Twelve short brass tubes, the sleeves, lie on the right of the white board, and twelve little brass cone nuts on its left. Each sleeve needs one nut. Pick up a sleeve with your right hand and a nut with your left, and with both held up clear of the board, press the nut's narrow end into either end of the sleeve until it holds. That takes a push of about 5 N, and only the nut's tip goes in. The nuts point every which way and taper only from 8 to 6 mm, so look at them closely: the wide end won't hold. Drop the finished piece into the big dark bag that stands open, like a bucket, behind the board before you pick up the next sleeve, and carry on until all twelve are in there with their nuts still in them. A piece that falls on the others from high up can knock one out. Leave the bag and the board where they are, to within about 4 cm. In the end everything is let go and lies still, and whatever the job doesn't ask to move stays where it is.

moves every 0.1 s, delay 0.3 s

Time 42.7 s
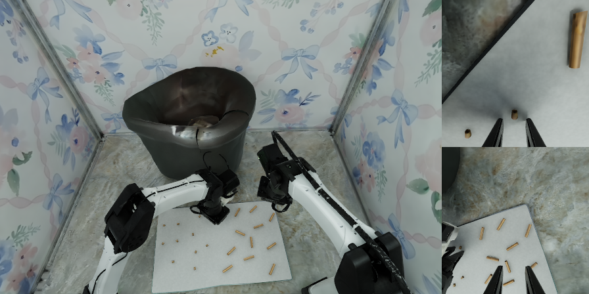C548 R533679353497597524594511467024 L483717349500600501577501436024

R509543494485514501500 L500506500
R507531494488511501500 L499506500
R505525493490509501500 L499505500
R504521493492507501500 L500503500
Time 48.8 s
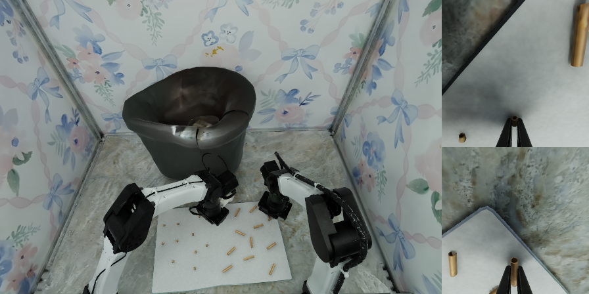C548 R537711353491600499583507445006 L481717348503600498578496437005

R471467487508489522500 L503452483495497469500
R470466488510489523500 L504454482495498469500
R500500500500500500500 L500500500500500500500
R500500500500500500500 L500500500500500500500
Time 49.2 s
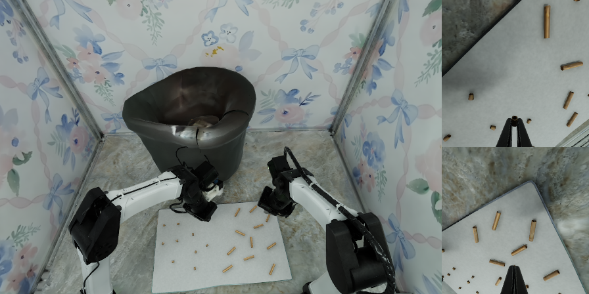C548 R530697350471595509584530455000 L477704344526597494579476443005

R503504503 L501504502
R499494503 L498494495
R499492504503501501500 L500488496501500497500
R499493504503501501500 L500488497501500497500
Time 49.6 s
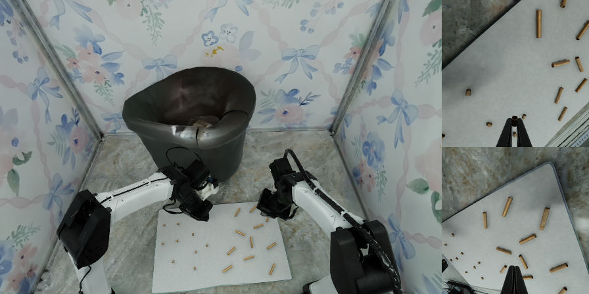C548 R528696348464593508584536458000 L477703343532594493578469446005

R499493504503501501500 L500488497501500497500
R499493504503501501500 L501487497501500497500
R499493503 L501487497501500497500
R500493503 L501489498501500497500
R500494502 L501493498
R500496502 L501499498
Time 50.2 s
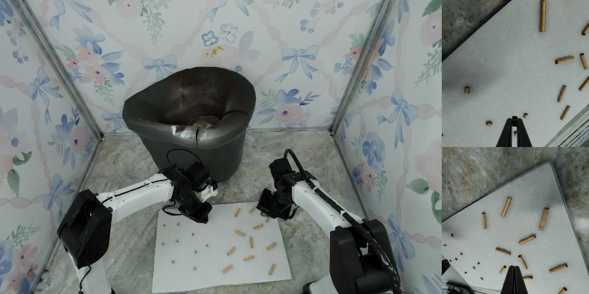C548 R528696348464593508584536458000 L476704343532594492578469446005

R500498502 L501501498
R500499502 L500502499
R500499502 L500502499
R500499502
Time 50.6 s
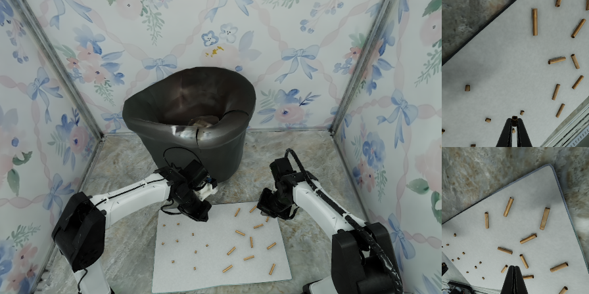C548 R528695348464593510583537458000 L476701342534594494577468445005

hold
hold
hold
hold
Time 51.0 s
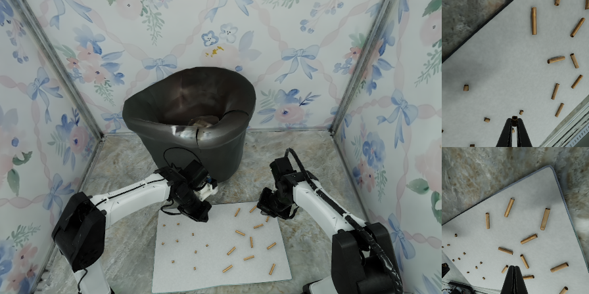C548 R528695348464593510583537458000 L476701342534594493577468445005

R504502502497501493525
R509504505494503487525
R513510506491504481517
R517519503488505477500
R518529498487505477500
R518532496489504480500
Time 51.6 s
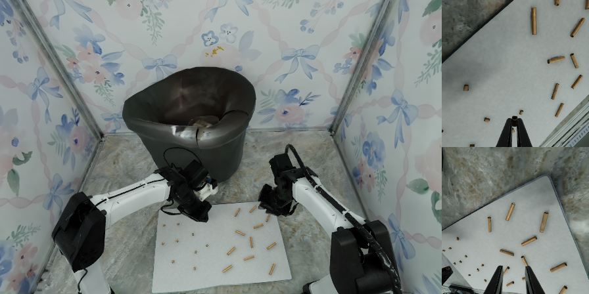C548 R529693351468594511584533456024 L476701342534594493577468445005

R517530495491504483500
R512521495494502488500
R508518495496501491500
R505518496496500493500
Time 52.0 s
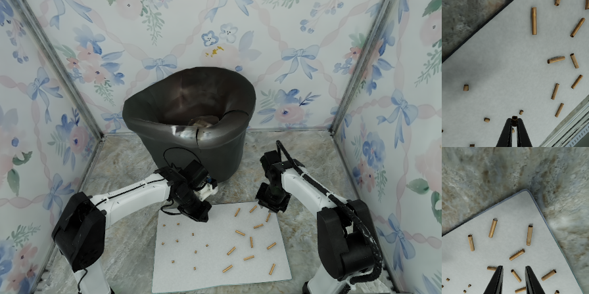C548 R532700354485599503586514450024 L476701342534594493577468445005

R503520495496500494500
R503521494496500494500
R502520493496499494500
R503520492496499494500
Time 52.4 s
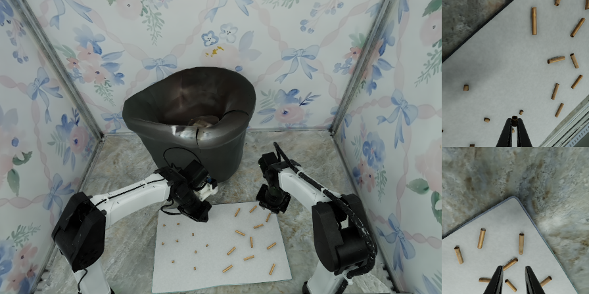C548 R534703354492600501585508448024 L476701342534594493577468445005

R503522491495499495500
R504521490495499495500
R504517490496499495500
R503514490496499495500
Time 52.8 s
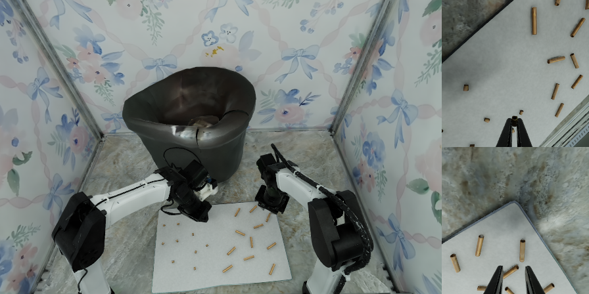C548 R534705355493600501585506448024 L476701342534594493577468445005

R503512490496499496500
R503512490496499496500
R503512490496499496500
R503510491496499496500
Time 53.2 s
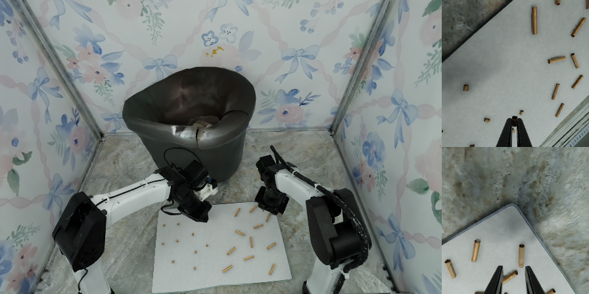C548 R534707355494600501585505448024 L476701342534594493577468445005

R502506494497500498500
R501502497
R501501498
R501500498
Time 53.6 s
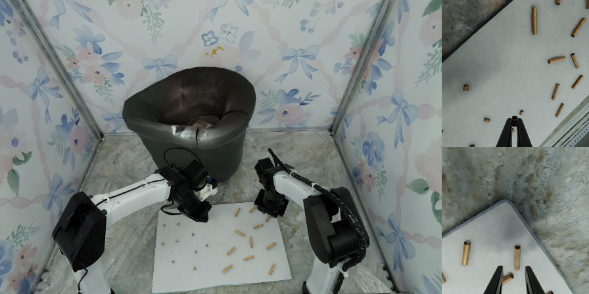C548 R534710354497600498586502448024 L476701342534594493577468445005

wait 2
R500504499
R500507498
R500509499
R499509501
R498508504
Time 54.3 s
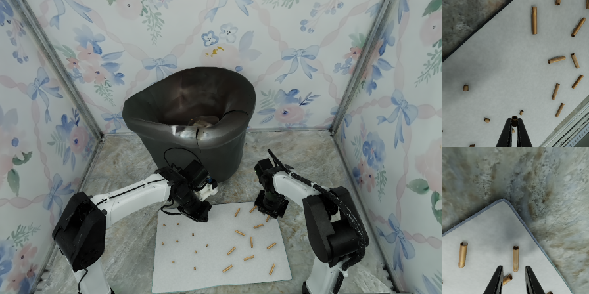C548 R535711353498600497586500448024 L476701342534594493577468445005

R498509505
R498506505
R498504504
R498501504
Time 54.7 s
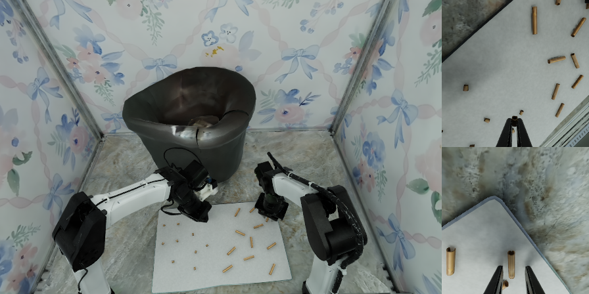C548 R535713352498600495585499448024 L476701342534594493577468445005

R498500504
R498500504
R498500504
R498500504
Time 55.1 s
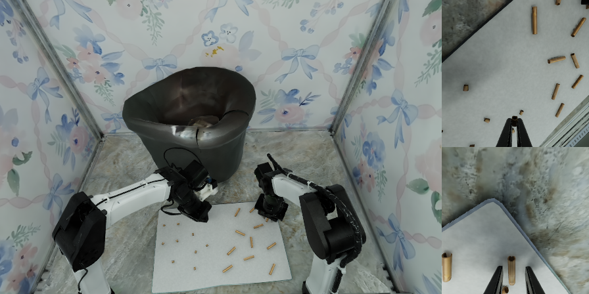C548 R535715352498600495585499448024 L476701342534594493577468445005

R499500504
R499500504
R499500503
R499500502
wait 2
R500500500500500500475 L499492495498499493500
R500500500500500500475 L497484491497498485500
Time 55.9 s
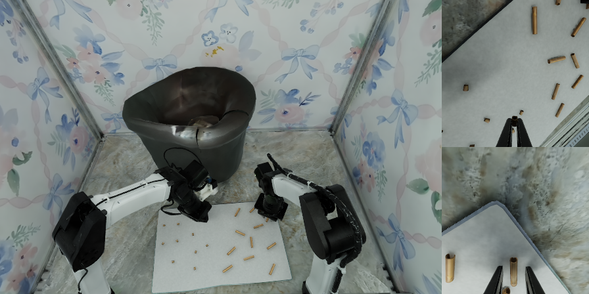C548 R535715352498600496585500448024 L476701342534594493577468445005

R495486498502497505492 L497477488497497480500
R491471496504495510494 L502465493499496475500
R489462496506494513494 L509462497502497475500
R484453493508492517494 L510463495501497473500
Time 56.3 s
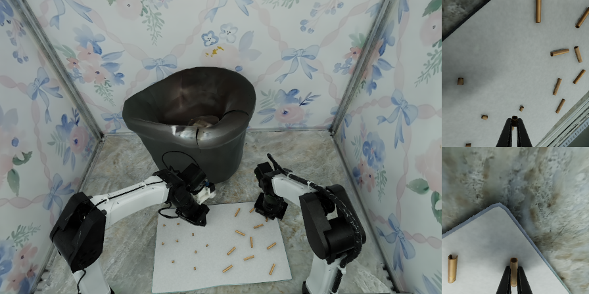C548 R535715353498600497585501448006 L474703339537592488577463448005

R481453488508490520494 L508463492499497472500
R478457484507489522494 L508459491498496470500
R475460482507488524494 L509455492499496469500
R473463483508487525494 L511453491500497468500
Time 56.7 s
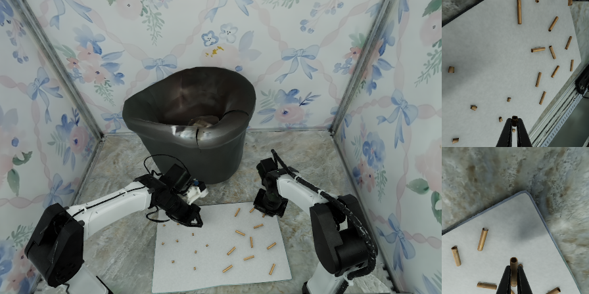C548 R530705353485599505587516453006 L473697335554583488571447454005

R471463484509487526494 L511452490499497467500
R470462486510487526494 L511451491499497467500
R468460489511487527494 L511449491500497467500
R467459491512487527494 L512446491500497467500
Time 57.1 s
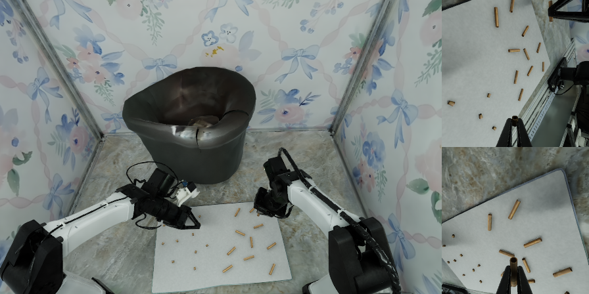C548 R524695349464593510585537464006 L472689331573567489559429461005

R466459491513487527494 L512444491501497467500
R465458491513488528494 L512441492501497466500
R464456491514487528494 L512439493502497466500
R463455492514487528494 L514436492502497466500
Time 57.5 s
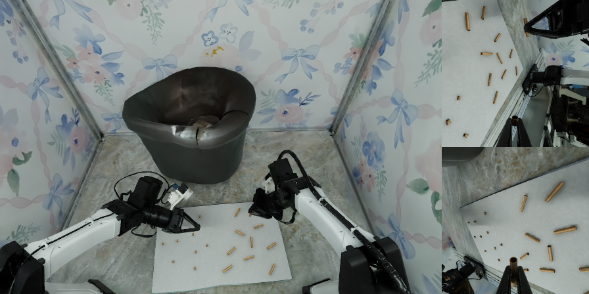C548 R516686345442580512577559476007 L474681326589545491541414469005

R461454492515487529494 L514432491503497466500
R461453492515487529494 L511441492505499473500
R462452492515487529494 L505451497508499481500
R462449493516487530494 L501461501509498487500
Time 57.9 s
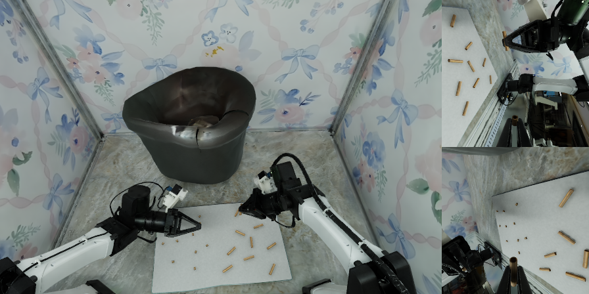C548 R508678343424563513562578490007 L477672324598521496520405478005

R462448493516488530494 L500471500508499491500
R464449492516488529494 L500477499508499493500
R468449492516489526494 L500480499507499494500
R473453493515491523494 L500483499507499495500
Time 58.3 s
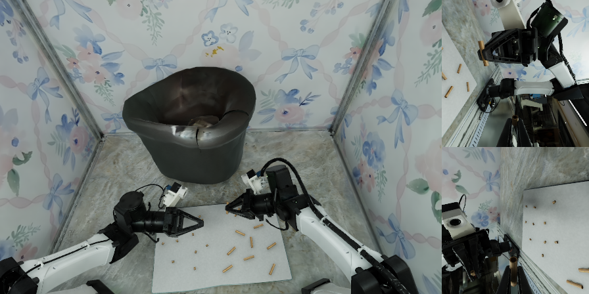C548 R497672341410542510542591503007 L479664323600507497506402479005

R483463496511493517494 L500489499505500497500
R486470495509495514494 L500495500503500498500
R488474494508496511494
R487478491508495510494
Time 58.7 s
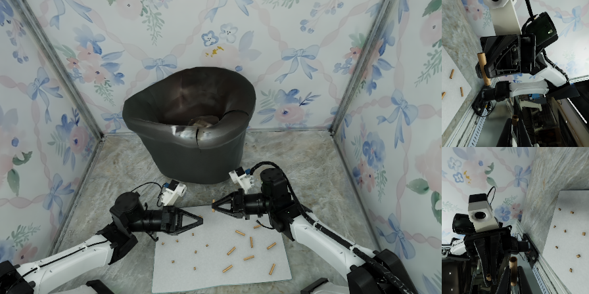C548 R488663339402520505521597515007 L479659322600502498501403474005

R489481493507496509494
R491483495507497508494 L500502500
R492483495506498507494 L501502500
R492483495507498507494 L501502500
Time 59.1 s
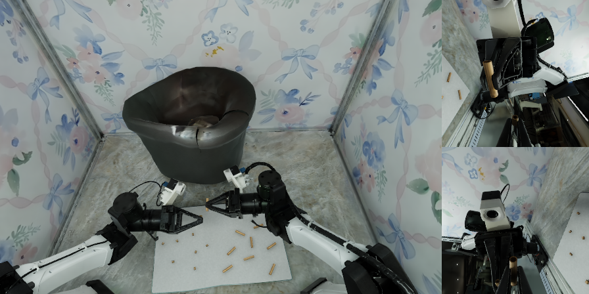C548 R484659338401511501511598519007 L479658322600500498500404472005

R493484495506498507494 L500502500
R495487496505498506494 L500502501
R497489498505499504494 L500502501
R499489499505500503494 L500502501
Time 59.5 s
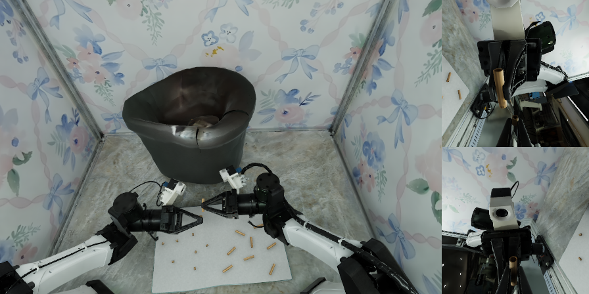C548 R481657336400506499506597522007 L479658322600500498500404471005

R499490499504500503494
R499491499504500503494
R499491498504500502494
R500493499503500502494
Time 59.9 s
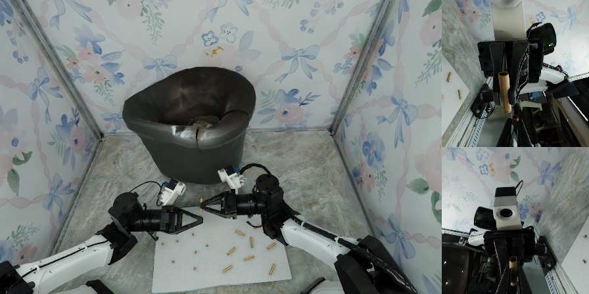C548 R480656336400504498504597522007 L479658322600500498500404472005

R500495499
R501495500
R501497500
R501498499
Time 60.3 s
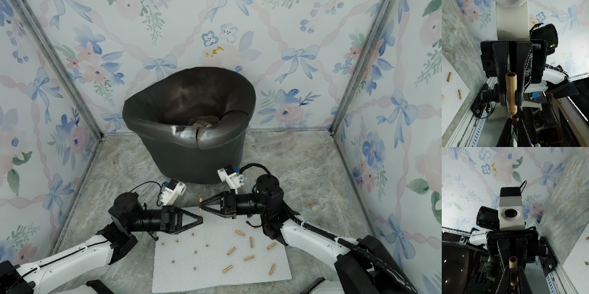C548 R480655335400503498502597524007 L479658322600500498500404472005

hold
hold
hold
hold
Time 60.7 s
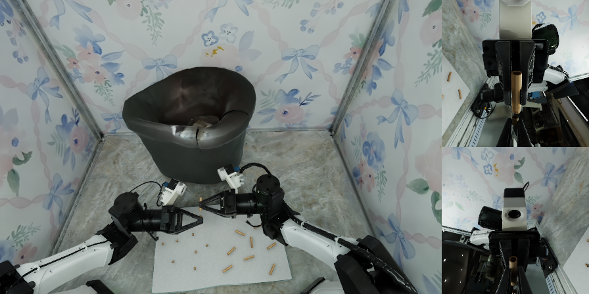C548 R480654335400502498501597525007 L479658322600501498500404472005

L499499500
hold
hold
hold
hold
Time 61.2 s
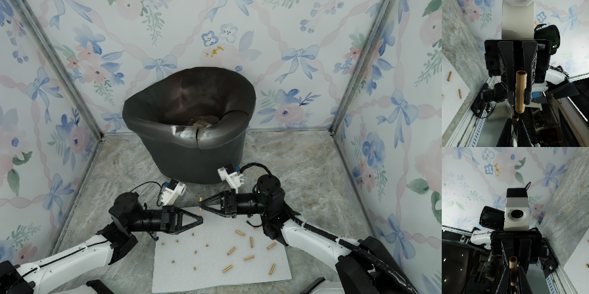C548 R480654335400502498501597526007 L479659322600501498500404472005

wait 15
R501502500
R502503499
R501503499
hold
hold
R500498500
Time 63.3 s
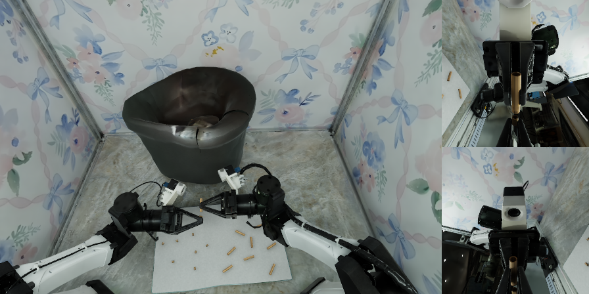C548 R480655335400502498502597525007 L479658322600501498500404472005

R500498500
R500498500
hold
hold
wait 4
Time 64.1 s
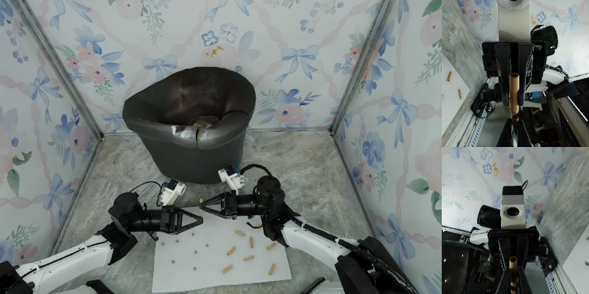C548 R480655335400502498501597525007 L479658322600501498500404472005

hold
R500501497
R501502494
R501502494
R500501496
R499501498
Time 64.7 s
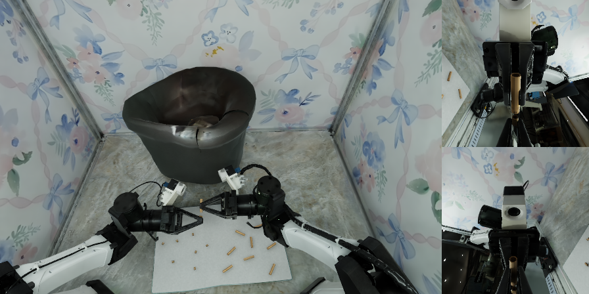C548 R480655335400502498501597525007 L479658322600501498500404472005

R498502498
R498502498
R498502498
R499502498
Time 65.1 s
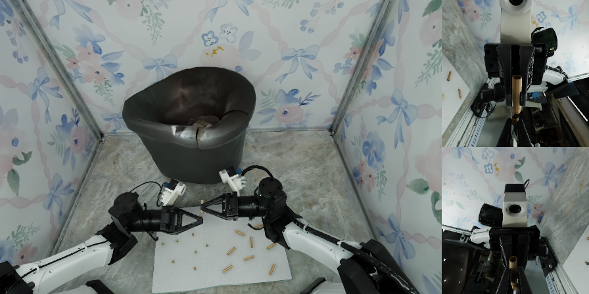C548 R481655334400501498501597526007 L479659322600501498500404472005

hold
hold
hold
hold
R499505486498493499494 L499494513502493498500
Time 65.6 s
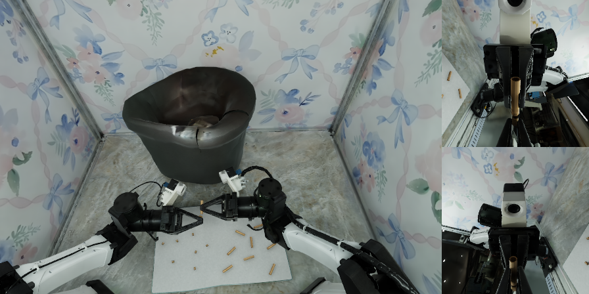C548 R481655334400502499501597526006 L479658322600501498500404472005

R498510473496486497494 L497489525504486497500
R498514463494481496494 L495483535506481495500
R498517453492475495494 L492477546508475494500
R499516456492476496494 L492477545507476494500
R500516456492477496494 L492477544508476494500
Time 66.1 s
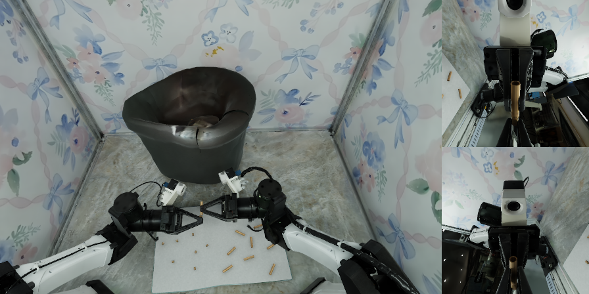C548 R480655333400502497501597525006 L479658322600501498500404472005

R500516457492477496494 L492477544507476494500
R500513466494482497494 L495482535506482495500
R499510474495487497494 L497486528505486496500
R499509480496490498494 L498489523504489497500
R500507484497492498494 L498491518503491498500
R500506488498494498494 L499493514502493498500
R500504491498496499494 L499494512502495498500
R500503494499497499494 L500496509501496499500
R500502497499498499494 L500497506501498499500
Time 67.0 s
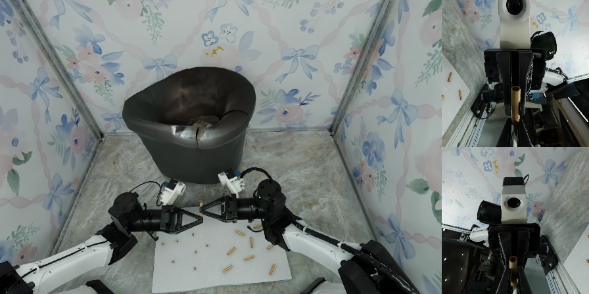C548 R480655332400502497501597525006 L479658323600501498500404472005

R500501499500499499494 L500498504501499499500
R501500502500501500494 L501499501500500500500
R501500504 L501500500500501500500
R501500504
R501500503
R501500503
R501500503
R501500503
R501500503
R501500503
R500500502
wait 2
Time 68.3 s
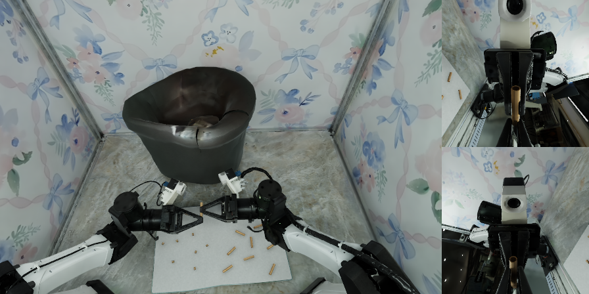C548 R480655332400502498501597525006 L479658323600501498500404472005

L500500500500500500521
L500500500500500500521
L500500500500500500512
hold
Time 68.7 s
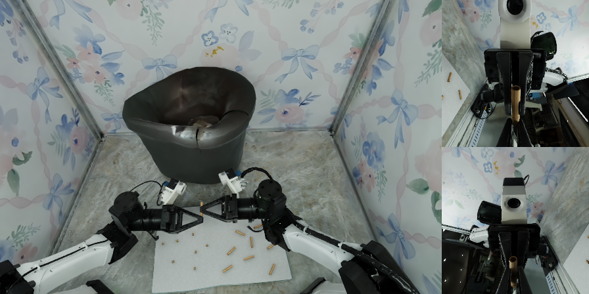C548 R480655332400502498501597525006 L479658323600501498500404472009

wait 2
R511492505505503495494 L489505500503502506500
R523483509510505489494 L479510500505505512500
R524481507511505490494 L479509499504505512500
R522476508513505487494 L485517493504508516500
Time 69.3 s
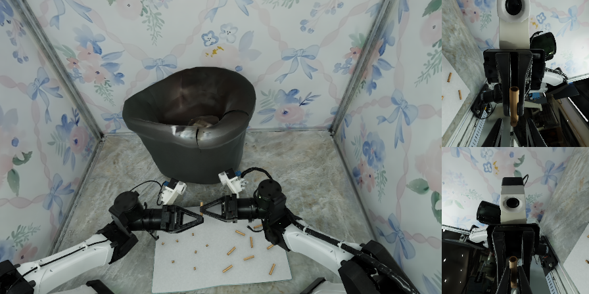C548 R480656333400502498502597525006 L479658323600501498500404472025

R518485509511504483494 L490530488503510521500
R516484517511506479494 L493538490503511525500
R517481520514508478494 L495543490503511527500
R514484522513508476494 L498549489503510529500
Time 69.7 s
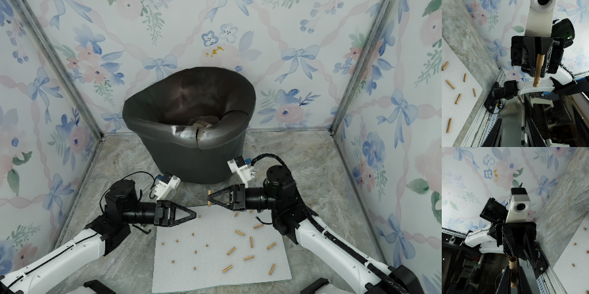C548 R487645337401510506511592537006 L474658326599512497510408462025

R512489524512509475494 L500550488504510529500
R510501517506507480494 L499538487502508522500
R510500516507507481494 L499536490503507522500
R510495518508508480494 L499535492505506523500
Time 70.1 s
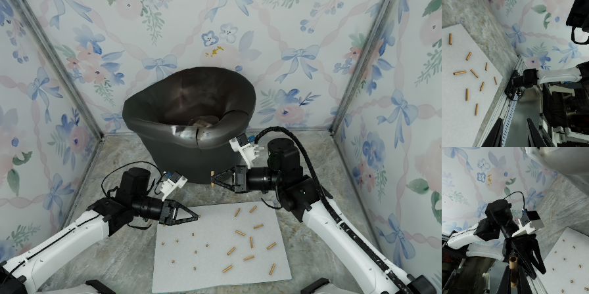C548 R490631344404524516529581551007 L475666327593535490527415454025

R508492517508506484494 L500527492504506519500
R508487520510507484494 L499529494504506520500
R507488520510507482494 L498531495504506522500
R504490518508506485494 L499527494503505519500
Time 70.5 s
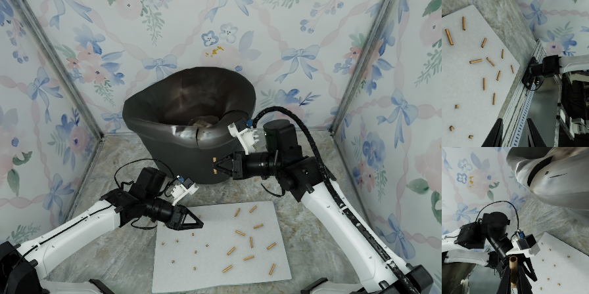C548 R491625350411538526546570555007 L477675326584553486538425446025

R503489521510506485494 L497529494503505520500
R504490523511507484494 L496530494504505522500
R503491521509506486494 L496526495503505519500
R502491526511507486494 L495527495504505520500
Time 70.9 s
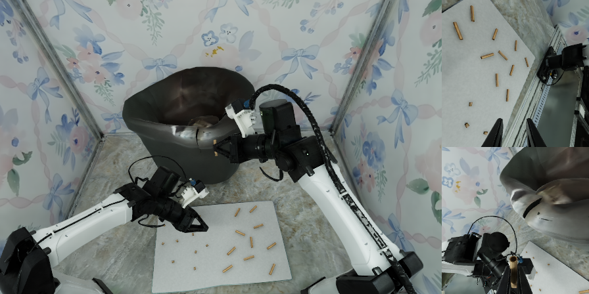C548 R492617357419545537558556559007 L479681326573567486546436439025

R503492529511509485494 L492528495504505521500
R501492528511508487494 L493525495503505520500
R500494532511508488494 L492525495503505520500
R500497536512509489494 L490526495504505521500
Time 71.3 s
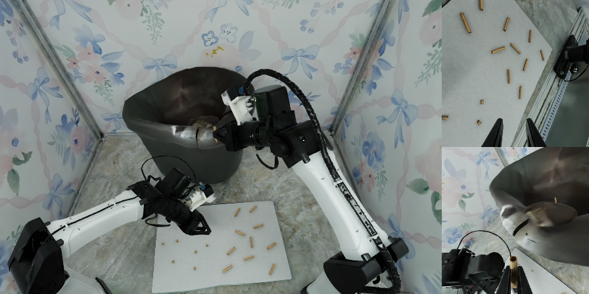C548 R492611365427549548568542560007 L480688327561578487552448433025

R498496538512509490494 L490525494504505521500
R495499541513509492494 L489526494504505521500
R493500543514508494494 L487526495504504522500
R492499544515508495494 L486525496504504522500
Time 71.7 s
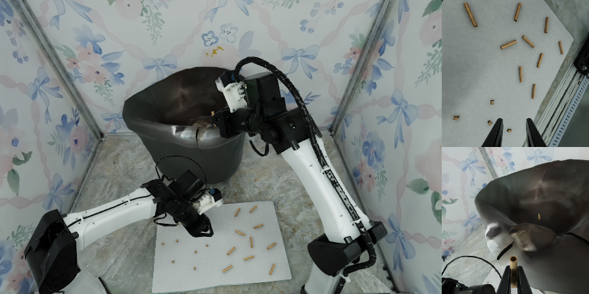C548 R491608375436549559576528559006 L481693328548587489555461427025

R490500545514508496494 L487526495504505522500
R488501546514507497494 L486527495504505523500
R488502543513506498494 L485528495504505522500
R487507541512505498494 L484530495504505522500
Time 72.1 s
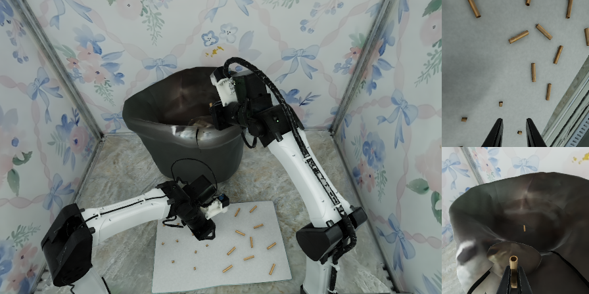C548 R489611387444548568582517555006 L481700328533594493557475422025

R486509540510505498494 L483531495505505523500
R486510537509505498494 L484531495505505522500
R486514536507504498494 L485521495503503517500
R485519532505503498494 L484512495501501513500
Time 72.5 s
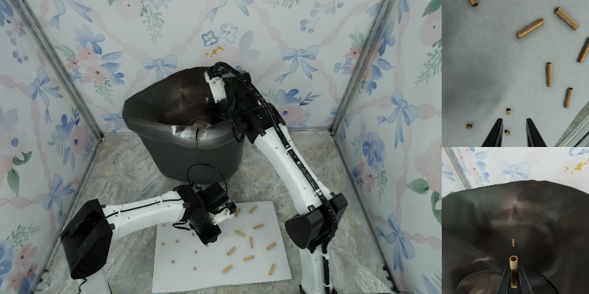C548 R485616400450544574585510552007 L481707329517598498555489417025

R486519529504502498494 L485504496500500509500
R489512520504502499494 L486502495499500508500
R491509516503501499494 L486504493498500508500
R492506513503501500494 L486504492498500507500
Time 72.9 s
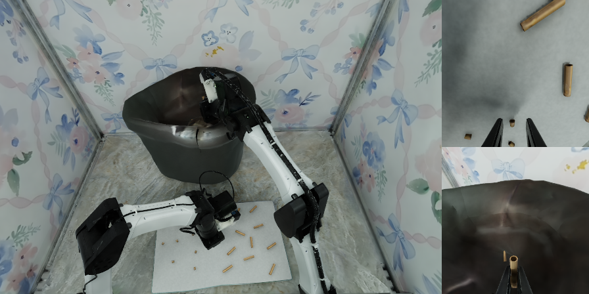C548 R481624411454543577587506549007 L481713329507600502553498415025

R491506513503500500494 L488504492498500506500
R492511512 L491503493498500505500
R492511510501500499494 L493503495498500504500
R493508509 L495503497
